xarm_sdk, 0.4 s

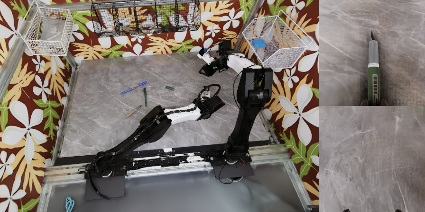R 492 -263 108, 46 41 -79, 66 -75 0, 42. L 322 -249 14, 70 -26 -66, -26 -96 10, 10. Camera -169 43 857, 51 -3 -86, -9 -100 -2
right.set_servo_cartesian([491.5, -263.4, 108.3, -179.8, -37.6, 41.3])
right.set_gripper_position(392)
left.set_servo_cartesian([322.0, -249.4, 14.3, 171.8, -48.0, -9.0])
left.set_gripper_position(91)

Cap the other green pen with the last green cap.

right.set_servo_cartesian([491.6, -263.4, 108.4, -179.9, -37.6, 41.3])
right.set_gripper_position(401)
left.set_servo_cartesian([321.9, -229.3, 93.2, 169.9, -48.3, -11.8])
left.set_gripper_position(0)
